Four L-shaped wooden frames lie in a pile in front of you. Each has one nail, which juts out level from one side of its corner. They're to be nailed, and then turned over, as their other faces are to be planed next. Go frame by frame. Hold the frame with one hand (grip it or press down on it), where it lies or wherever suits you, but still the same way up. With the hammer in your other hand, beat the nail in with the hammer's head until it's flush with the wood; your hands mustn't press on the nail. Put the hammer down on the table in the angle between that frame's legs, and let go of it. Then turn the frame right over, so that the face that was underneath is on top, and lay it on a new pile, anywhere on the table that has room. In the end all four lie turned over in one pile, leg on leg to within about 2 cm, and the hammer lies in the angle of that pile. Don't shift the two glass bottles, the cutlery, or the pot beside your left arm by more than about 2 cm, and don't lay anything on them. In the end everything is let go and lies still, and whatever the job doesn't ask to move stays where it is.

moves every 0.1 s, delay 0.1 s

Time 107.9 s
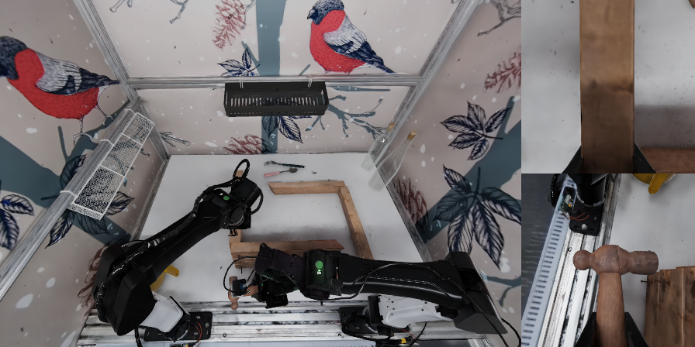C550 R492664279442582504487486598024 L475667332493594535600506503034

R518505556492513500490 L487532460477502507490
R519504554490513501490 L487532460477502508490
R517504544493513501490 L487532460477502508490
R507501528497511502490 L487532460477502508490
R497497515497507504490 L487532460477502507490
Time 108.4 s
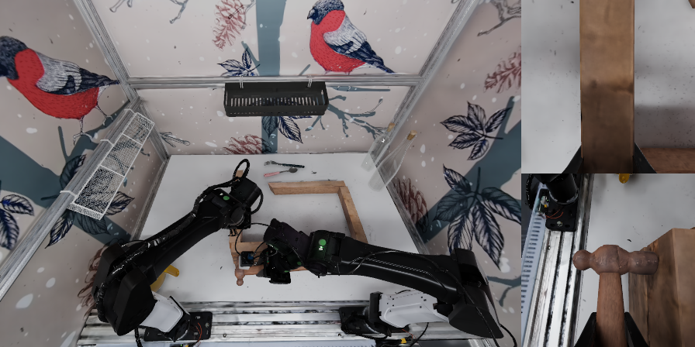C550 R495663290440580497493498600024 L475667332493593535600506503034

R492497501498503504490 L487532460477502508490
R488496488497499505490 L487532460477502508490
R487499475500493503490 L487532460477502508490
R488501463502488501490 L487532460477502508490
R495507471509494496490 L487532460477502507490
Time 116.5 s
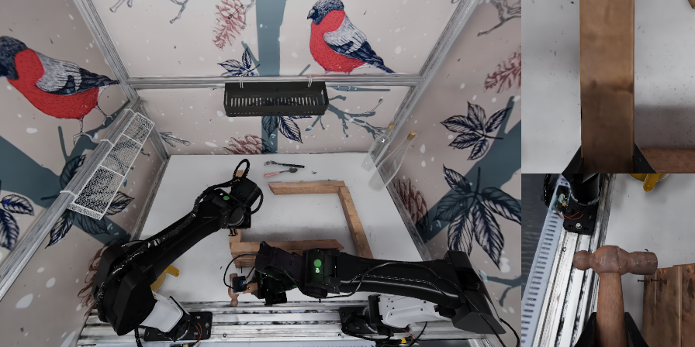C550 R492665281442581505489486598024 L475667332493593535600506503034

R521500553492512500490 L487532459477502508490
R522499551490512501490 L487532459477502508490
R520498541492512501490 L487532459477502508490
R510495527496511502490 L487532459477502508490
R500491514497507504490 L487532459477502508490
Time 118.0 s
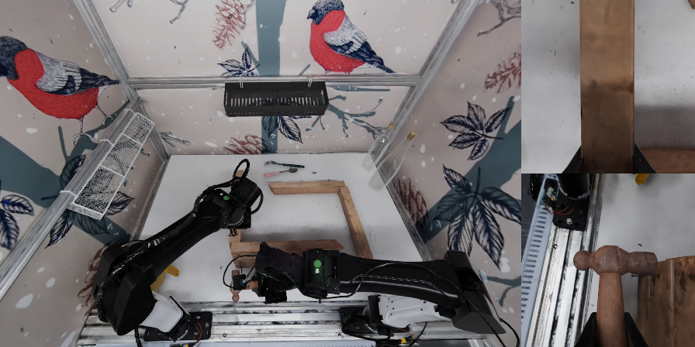C550 R493665285444582510494484599024 L475667332493593535600506503034

R521497552490512502490 L487532459477502508490
R519496541493512502490 L487532459477502508490
R508493527497511503490 L487532459477502508490
R498490514497507505490 L487532459477502508490
R493490500498503505490 L487532459477502508490
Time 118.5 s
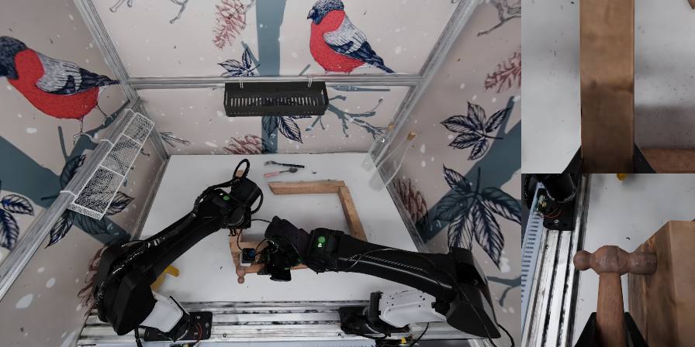C550 R496665291440580497494499600024 L475667332493593535600506503034

R489489487497499505490 L487532459477502508490
R488491474500494504490 L487532459477502508490
R488494462503488502490 L487532459477502508490
R495500469509494497490 L487532459477502508490
R501504484515502493490 L487532459477502508490
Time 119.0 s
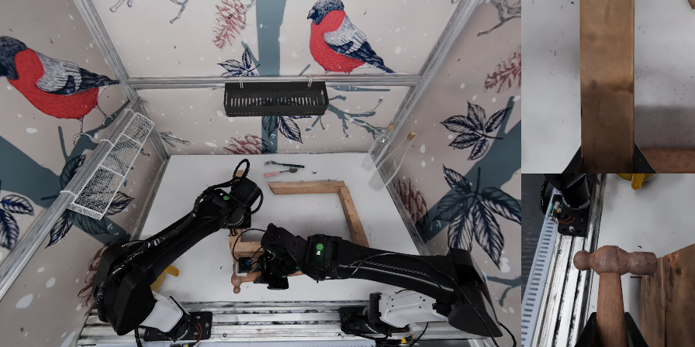C550 R492664281439579493486498599024 L475667332493593535600506503034

R508504514518513492490 L487532459477502508490
R513503537518521492490 L487532459477502508490
R518500550505518496490 L487532459477502508490
R520498553492512501490 L487532459477502508490
R521496551490512502490 L487532459477502508490
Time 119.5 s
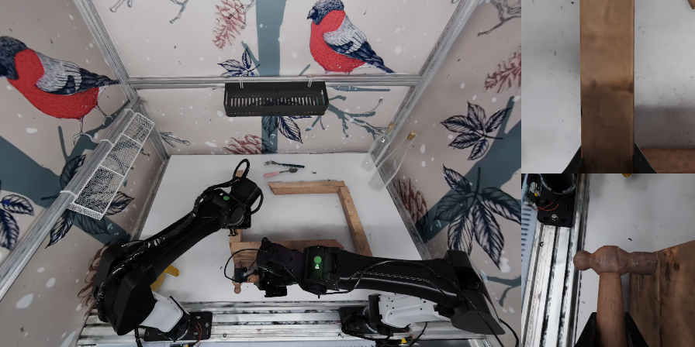C550 R495666291444582510498487599024 L475667332493593535600506503034

R519496541493512502490 L487532459477502508490
R508493528497511503490 L487532459477502508490
R498490515498507505490 L487532459477502508490
R493489501499503505490 L487532459477502508490
R488488487498499505490 L487532459477502508490
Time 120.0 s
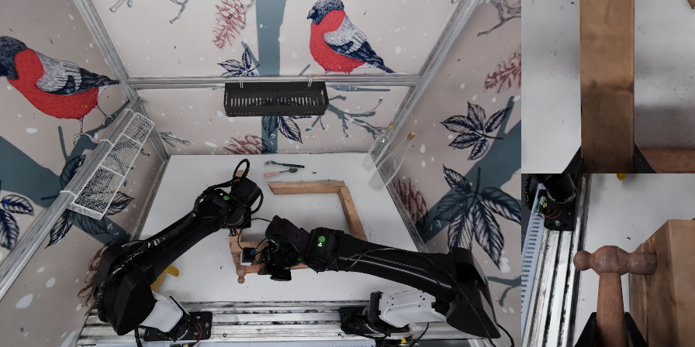C550 R496665291440580497495500600024 L475667332493593535600506503034

R487490474500494504490 L487532459477502508490
R488493463503489502490 L487532459477502508490
R494499470509494497490 L487532459477502508490
R500503485515502493490 L487532459477502508490
R507503514518513493490 L487532459477502508490
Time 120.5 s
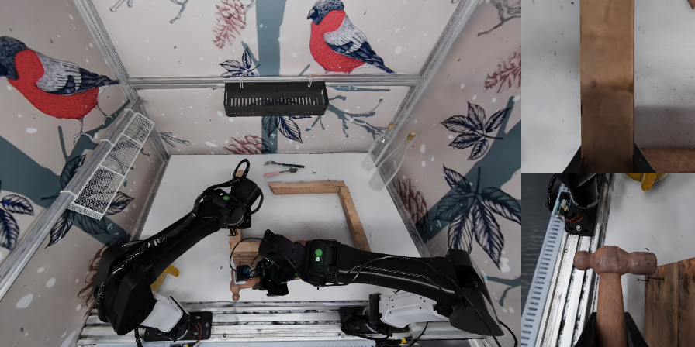C550 R492665280440580496485494599024 L475667332493593535600506503034

R512502537518521493490 L487532459477502508490
R517499550505518497490 L487532459477502508490
R520497552492511500490 L487532459477502508490
R522497552490512502490 L487532459477502508490
R519496542493512502490 L487532459477502508490
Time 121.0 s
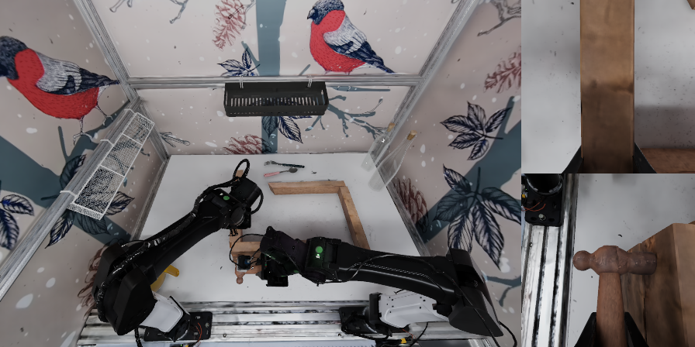C550 R495665291441581503496493600024 L475667332493593535600506503034

R509493528497511502490 L487532459477502508490
R499490514497507505490 L487532459477502508490
R498490515500508503490 L487532459477502508490
R494490504500505504490 L487532459477502508490
R491489495499502504490 L487532459477502508490
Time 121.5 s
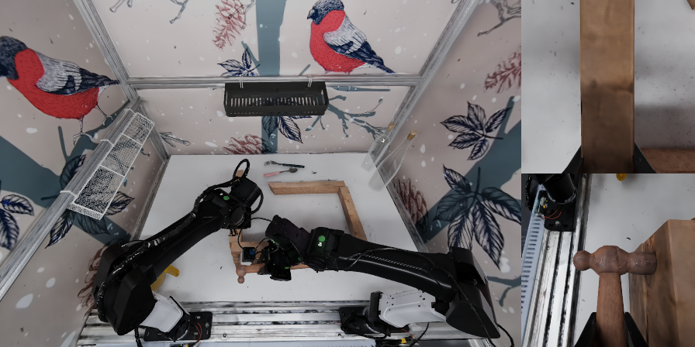C550 R496665291439579497495501600024 L475667332493593535600506503034

R489489489499499505490 L487532459477502508490
R490489491499500505490 L487532459477502508490
R492491488500497503490 L487532459477502508490
R495493487501496502490 L487532459477502508490
R497494486501496501490 L487532459477502508490
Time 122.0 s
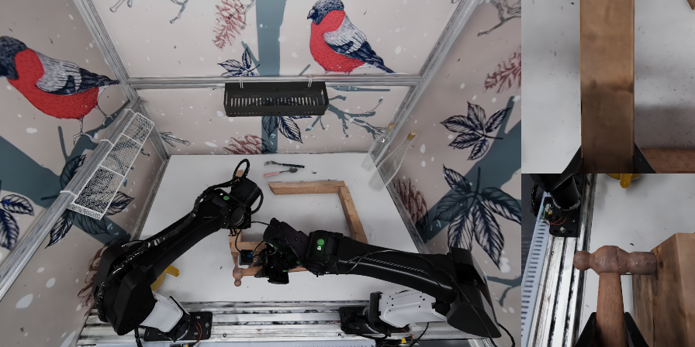C550 R493664288438578495493500600024 L475667332493593535600506503034

R497495487501496501490 L487532459477502508490
R498495489501497500490 L487532459477502508490
R499496490502497500490 L487532459477502508490
R499496490502496500490 L487532459477502508490
R500496490502496500490 L487532459477502508490
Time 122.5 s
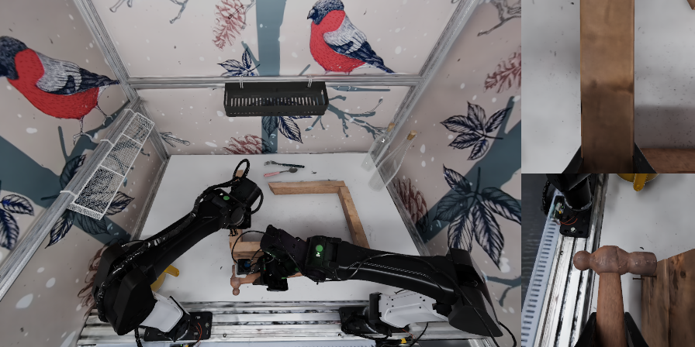C550 R492664284438578493489499599024 L475667332493593535600506503034

R500496493501497500490 L487532459477502508490
R501496496 L487532459477502508490
R501496498 L487532459477502508490
R501496499 L487532459477502508490
R501496499 L487532459477502508490
R501496499 L487532459477502508490
R501496499 L487532459477502508490
R501496499 L487532459477502508490
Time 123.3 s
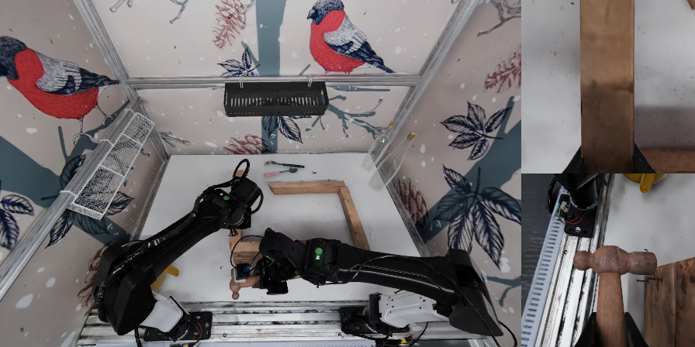C550 R492664282439579492486499599024 L475667332493593535600506503034

R500495499 L487532459477502508490
R499495499 L487532459477502508490
R499494499 L487532459477502507490
R498494500 L487532459477502508490
R498495500 L487532459477502508490
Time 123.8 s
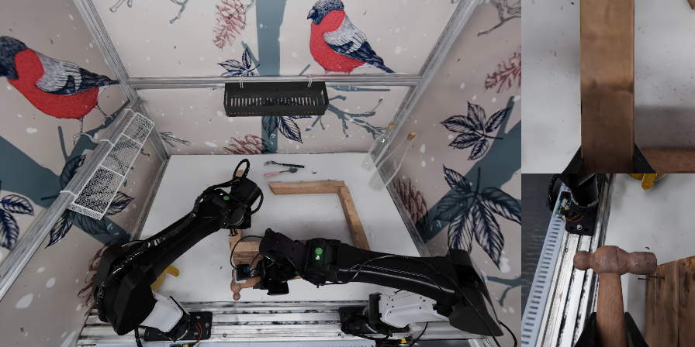C550 R492664282439579492486499599024 L475667332493593535600506503034

R499496500 L487532459477502508490
R500497500 L487532459477502508490
R500498500 L487532459477502508490
L487532459477502508490
L487532459477502508490
L487532459477502508490
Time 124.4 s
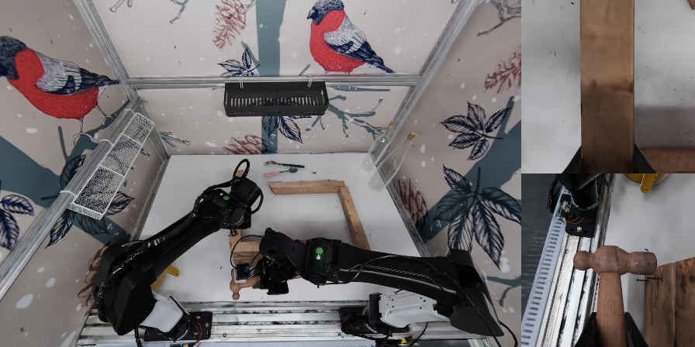C550 R492663282439579492486498599024 L475667332493593535600506503034

L487532459477502508490
L487532459477502508490
L487532459477502508490
R500502499501502499490 L487532459477502507490
R501503497502503497490 L487532459477502507490
R504505512507510495490 L487532459477502508490
R508506530510517494490 L487532459477502508490
R513503543501516498490 L487532459477502508490
R516498548491511502490 L487532459477502508490
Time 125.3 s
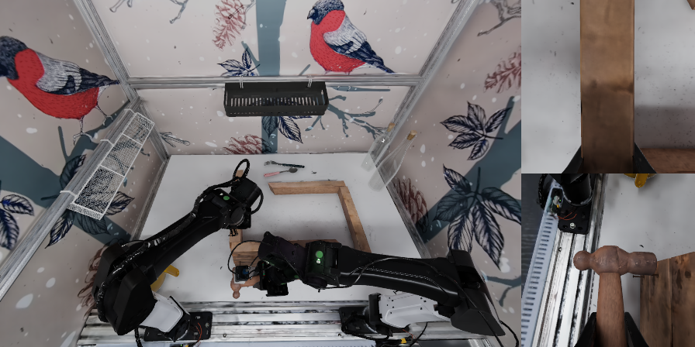C550 R493664285441581501492493599024 L475667332493593535600506503034

R515495551490513505490 L487532459477502507490
R511495544493514505490 L487532459477502508490
R503495524496510503490 L487532458476502508490
R497495508496506503490 L487532458476502508490
R493495494496500503490 L487532458476502508490
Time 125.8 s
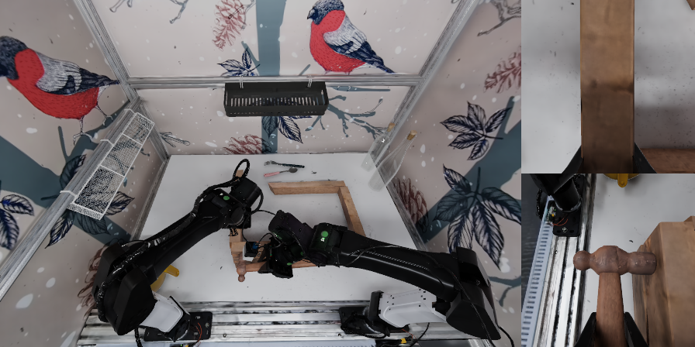C550 R496662291437577491496508600024 L475667332493593535600506503034

R491495481494495504490 L487532458477502507490
R485493471499490505490 L487532458477502508490
R479492461504485507490 L487532458476502508490
R486500470509492500490 L487532458476502508490
R496509487514500494490 L487532458477502508490
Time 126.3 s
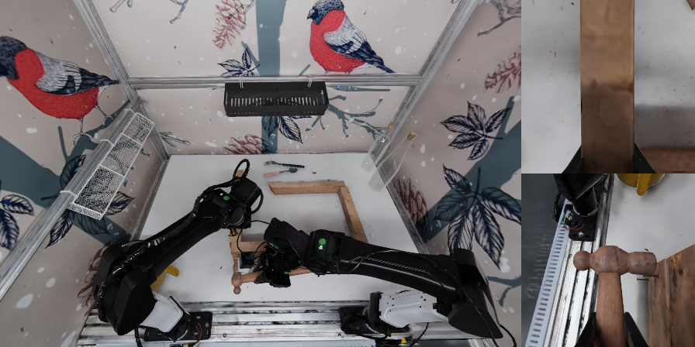C550 R492661280436575485484506598024 L475667332493593535600506503034

R505512518517513491490 L487532458477502508490
R510512540517520491490 L487532458476502508490
R515506551505518496490 L487532458476502508490
R518501551492512501490 L487532458477502507490
R517498552490514504490 L487532458477502508490
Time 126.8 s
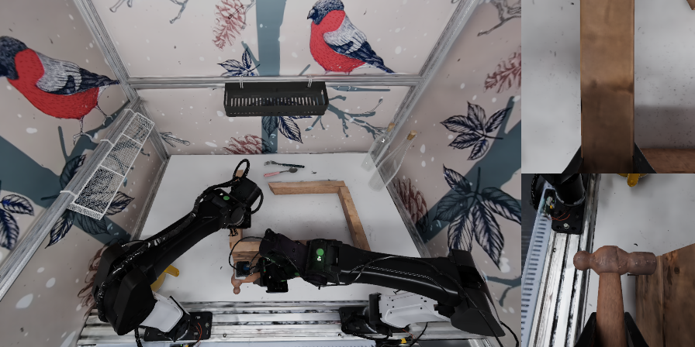C550 R495663291440580502498496600024 L475667332493593535600506503034

R512496543493514505490 L487532458476502508490
R504497524496510503490 L487532458476502508490
R498497508496506503490 L487532458476502508490
R497498508498506502490 L487532458476502508490
R495497498498501502490 L487532458476502508490
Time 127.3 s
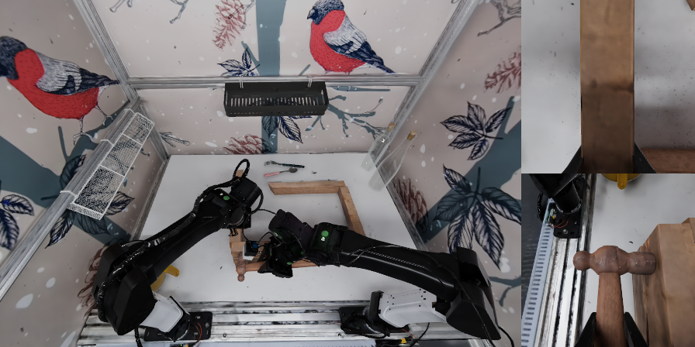C550 R496662292436576491496508600024 L475667332493593535600506503034

R494497489497497502490 L487532458476502508490
R493497483496495503490 L487532458476502508490
R493497485496495503490 L487532458476502508490
R492496484498495503490 L487532458476502508490
R491496486500495503490 L487532458476502508490
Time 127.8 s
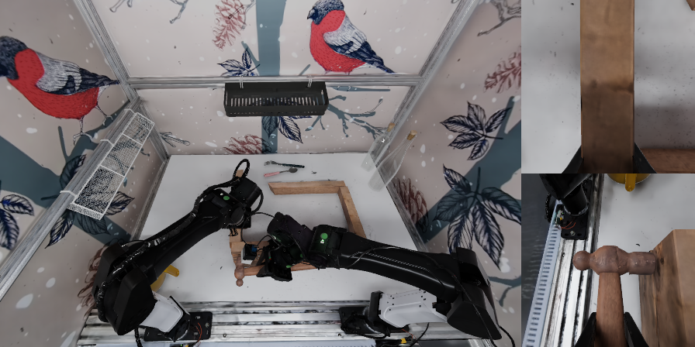C550 R495662288436576488493510599024 L475667332493593535600506503034

R490496486501495503490 L487532458476502508490
R491496489502495504490 L487532458476502508490
R491496492502497504490 L487532458476502508490
R491497494503497503490 L487532458476502508490
R492497493503497503490 L487532458476502508490
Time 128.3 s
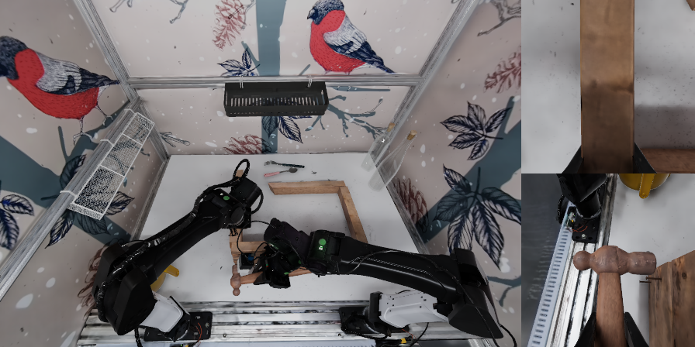C550 R492661283435574485486508599024 L475667332493593535600506503034

R492498494503497503490 L487532458476502508490
R494498498503498503490 L487532458476502508490
R495498501503499502490 L487532458476502508490
R496499502 L487532458476502508490
R496499502 L487532458476502508490
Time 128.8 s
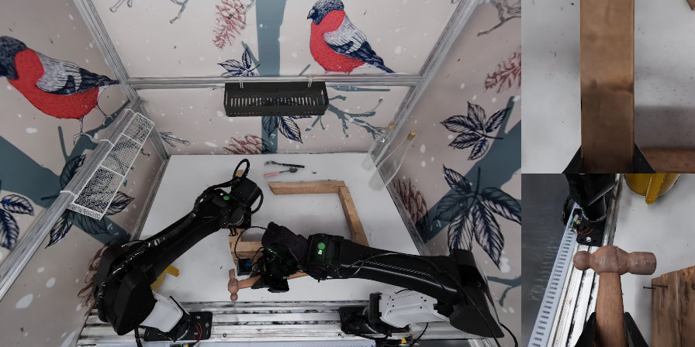C550 R491660281435574484483506598024 L475667332493593535600506503034

R496499501 L487532458476502508490
R496499502 L487532458476502508490
R497499502 L487532458476502508490
R497499502 L487532458476502508490
R498500501 L487532458476502508490
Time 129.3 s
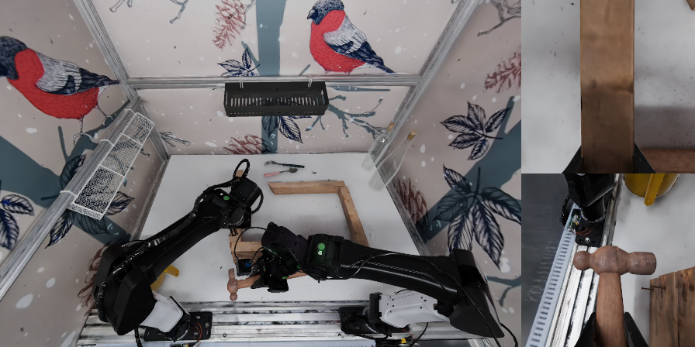C550 R491660281434574485483505598024 L475667332493593535600506503034

L487532458476502508490
L487532458476502508490
R500502500 L487532458476502508490
R500502500 L487532458476502508490
R500502500 L487532458476502508490
R500502500 L487532458476502508490
R500502500 L487532458476502508490
R500502500 L487532458476502508490
R500502500 L487532458476502508490
R500502500 L487532458476502508490
L487532458476502508490
L487532458476502508490
L487532458476502508490
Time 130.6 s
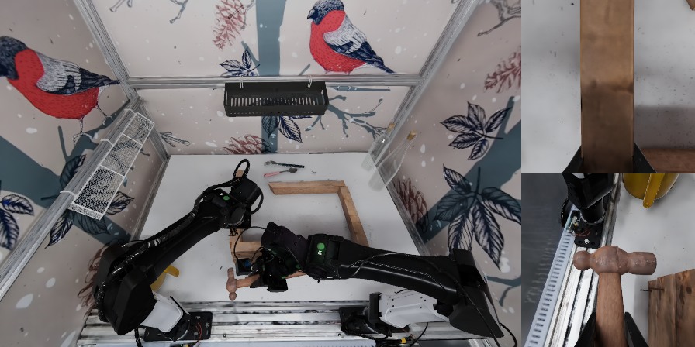C550 R490660281434573485483504598024 L475667332493593535600506503034

L487532458476502508490
L487532458476502508490
R501486500 L491525469482501506490
R502473501 L494518480488501504490
R512465507499501501490 L496511488493501502490
R523467512499502501490 L499504495497500501490
R532478512498502499490 L500501499499500500490
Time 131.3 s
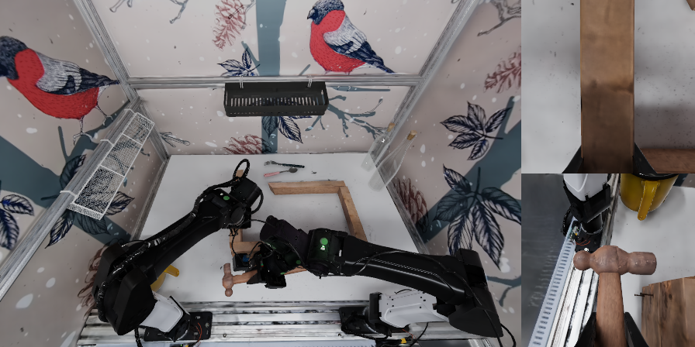C550 R489651284431571487484502599024 L475667332493593535600506503034

R537480514498502499490 L499502497
R536478514 L500502497
R536480517497499502490 L500502497
R536482520497499502490 L500502497
R535486520497498503490 L500502497
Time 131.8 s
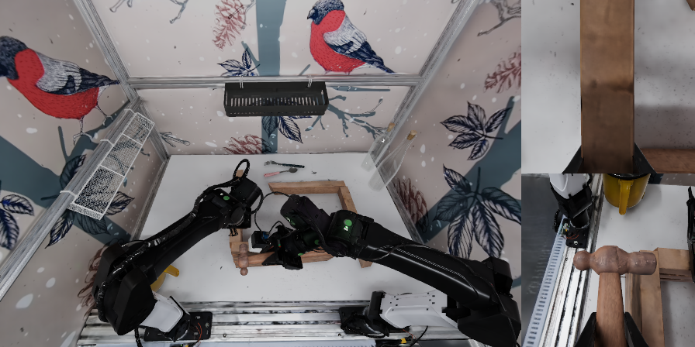C550 R501644295430571492491502600024 L475667332493593535600506503034

R532488519497496503490 L500502497
R529490520497496504490 L500502497
R526492520497496504490 L500502497
R521497522496496504490 L500502497
R518503523494495503490 L500502497
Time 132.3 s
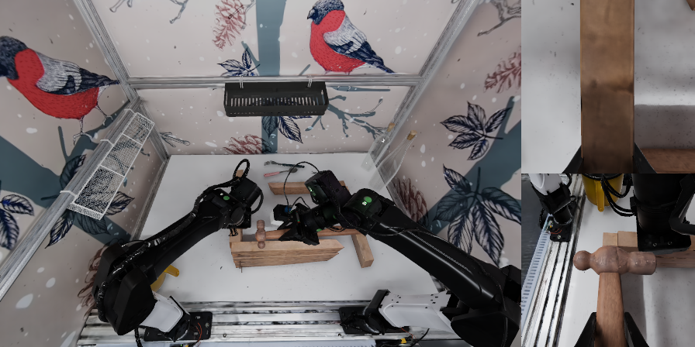C550 R512640310427568497495498600024 L475667332493593535600506503034

R514509524494496503490 L500502497
R512511524494497503490 L500502497
R507514521494497504490 L500502497
R504515522494497504490 L500502497
R500520520495497505490 L500502497
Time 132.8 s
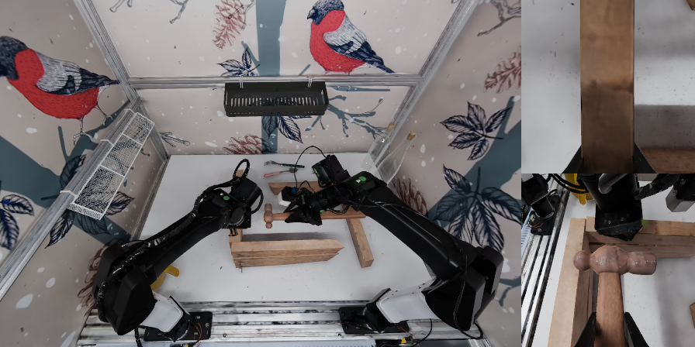C550 R517644324427568498496499600024 L475667332493593535600506503034

R497524519496498505490 L500502497
R494528516497498505490 L500502497
R492533512496498504490 L500502497
R492540509495497503490 L500502497
R493543508494498502490 L500502497
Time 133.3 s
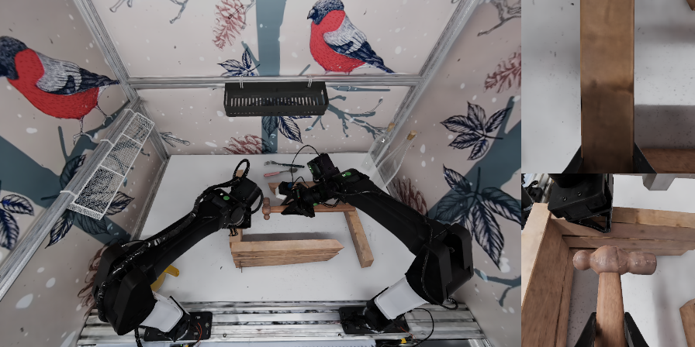C550 R515656336426567499497497600024 L475667332493593535600506503034

R492542508495498502490 L500502497
R491541508495498502490 L500502497
R489540508496498501490 L500502497
R487541507495498501490 L500502497
R486542505495498500490 L500502497
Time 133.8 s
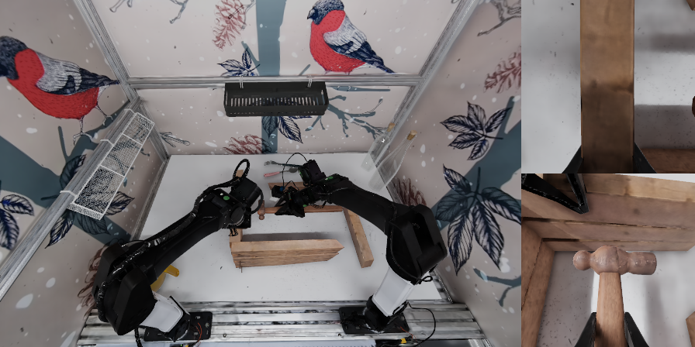C550 R510671344426567499496497600024 L475667332493593535600506503034

R484541504496498500490 L500502497
R487542500496498500490 L500502497
R492541498496499500490 L500502497
R498541495496500500490 L500502497
R502544491495500500490 L500502497
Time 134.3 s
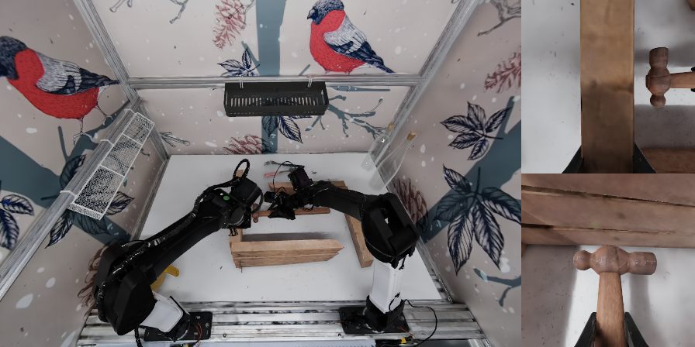C550 R505686349426567499494495600024 L475667332493593535600506503034

R504541488494500499490 L500502497
R504536487493500499490 L500502497
R504529488494500499490 L500502497
R504526487494500500490 L500502497
R504520486494500500528 L500502497
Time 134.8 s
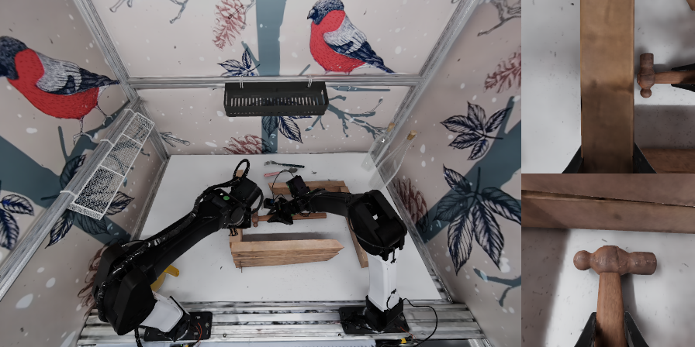C550 R505696349426567500494494600024 L475667332493593535600506503034

R505515485493500499528 L500502497
R505511484492500499524 L500502497
R508512480489500497500 L500502497
R509504479488500496500 L500502497
R510497478488500496500 L500502497
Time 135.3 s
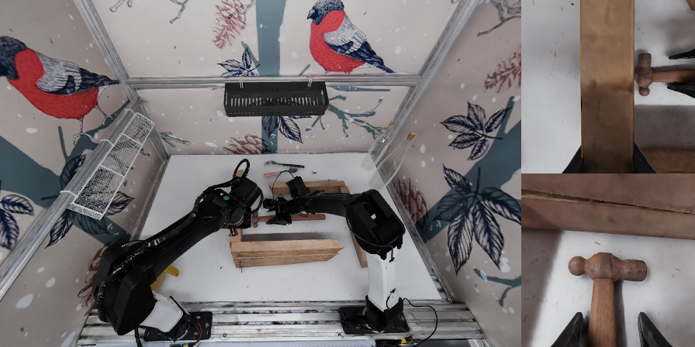C550 R503696351424565502494490599051 L475667332493593535600506503034

R510495479488500495500 L500502497
R510491479489500496500 L500502497
R510490479489500496500 L500502497
R510493478489500496500 L500502497
R510495478488500496500 L500502497
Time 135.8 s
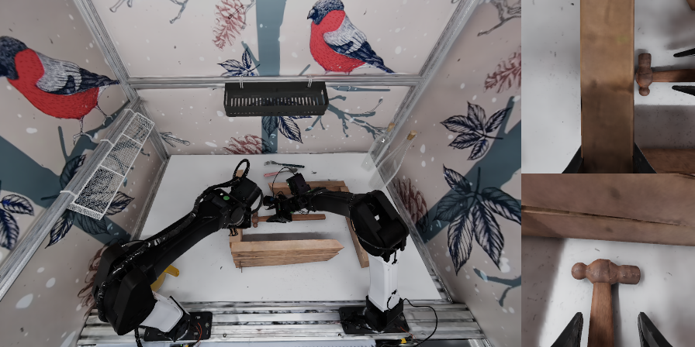C550 R503691351424565502494490599051 L475667332493593535600506503034

R510497478488500496500 L500502497
R510498478488500495500 L500502497
R510497478489500495500 L500502497
R510497479489500496500 L500502497
R510500479489500496500 L500502497
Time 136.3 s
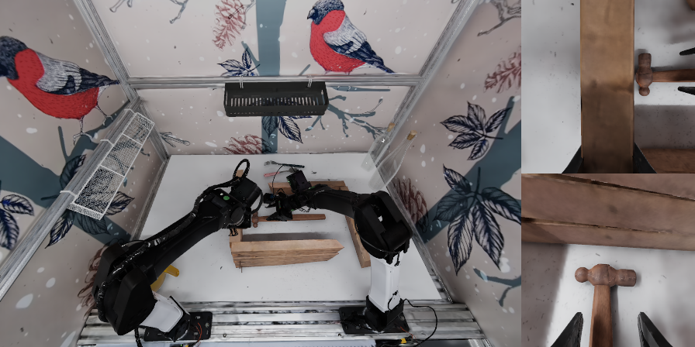C550 R503687351424565502494491599051 L475667332493593535600506503034

R510504479489500496500 L500502497
R510506479489500496500 L499502497
R510506479489501496500 L499502498
R510506479489501496500 L499502497
R510506479489500496500 L499502497
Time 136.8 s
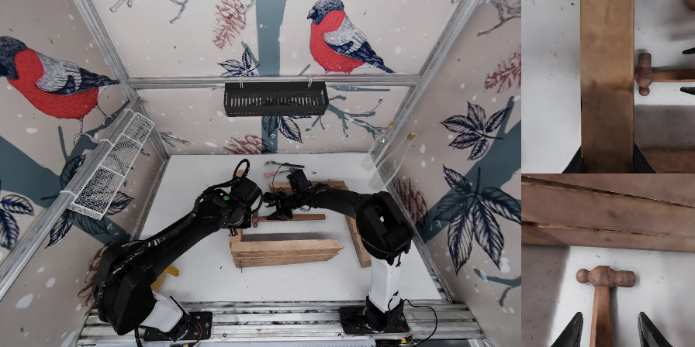C550 R503686351424565501494491599051 L475667332493593535600506503034

R509508480490500496500 L499502498
R508510482491500496500 L499502498
R507510486492500496500 L499502498
R504506492495500497500 L499502498
R501502497 L499502498
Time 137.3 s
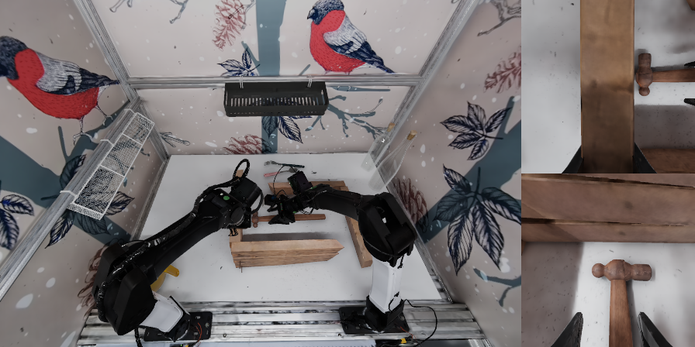C550 R506687346426567496494500600051 L475667332493593535600506503034

L499502498
L499502498
R499499502 L499502498
R499499503 L499502497
R499499503 L499502498
R499499503 L499502498
R499499503 L499502498
R499499502 L499502498
R499500502 L499502498
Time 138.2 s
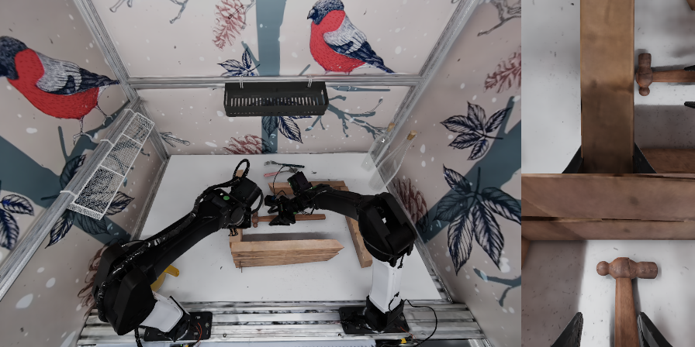C550 R506687345427568495494501600051 L475667332493593535600506503034

L499502498
L499502498
L499502497
L499502498
L499502498
R503488502498503501524 L499502498
R507475502495506502524 L499502498
R513470502489511503513 L499502498
R519467502485514505500 L499502498
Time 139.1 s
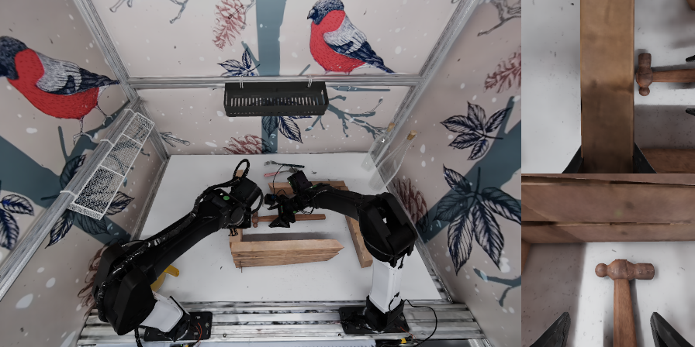C550 R506684345426567495497504600075 L475667332493593535600506503034

R524470502481517506500 L499502498
R525475501478518506500 L499502498
R525478497476518506500 L499502498
R524480494475518506500 L499502498
R525481493475517505500 L502489499500500497490
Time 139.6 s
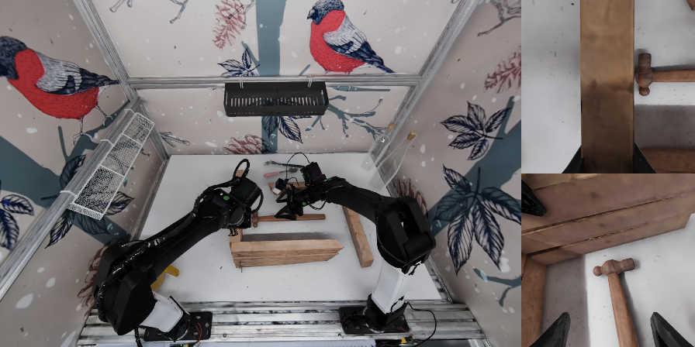C550 R514673349420560500518524596075 L475667332493593535600506503034

R525482493475517505500 L506476501502500493490
R525482494475518506500 L509464503503500489490
R525482493474518506500 L513453504505500485490
R524482494474518506500 L514456505506500486490
R524481494475517506500 L514462506508500488490
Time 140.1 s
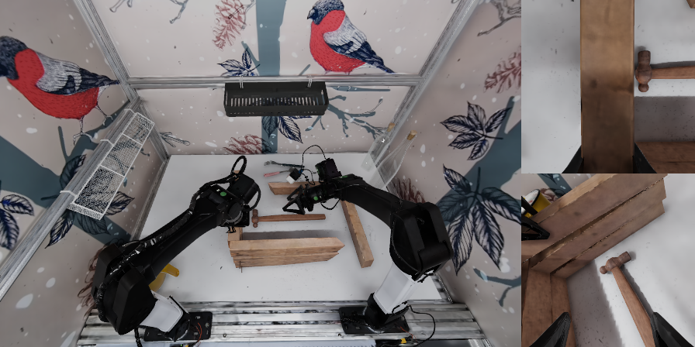C550 R523665350416554504535548581075 L475664331496595531600503503034

R524482494475517506500 L513466508509500489490
R525483494475518507500 L512467509510500490490
R524483494475518507500 L512467510511500490490
R524483494474518507500 L512467510511500490490
R523483495475517507500 L511469509510499491490
